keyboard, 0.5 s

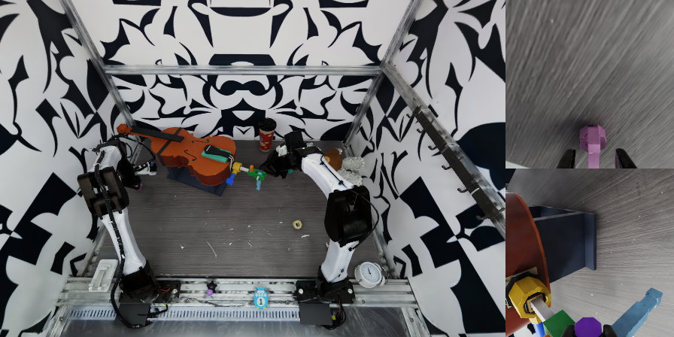R 53 718 556, -67 69 28, 64 73 -25, 15. L -522 864 566, 0 100 -1, 49 0 -87, 25. Camera 897, 1 79 61, 100 -1 0

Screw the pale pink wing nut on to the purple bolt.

R> x15 L> d1 f1 s1 x1
